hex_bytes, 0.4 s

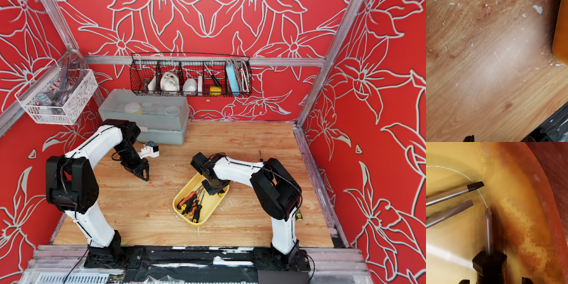R 31 808 440, 12 96 26, 83 -24 51, 36. L -277 715 432, 27 94 -22, 76 -34 -56, 35. Camera 850, 1 75 66, 100 -1 0

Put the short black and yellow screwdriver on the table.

7FE8057FC7F77FB7FF9F5800800800800800800A05
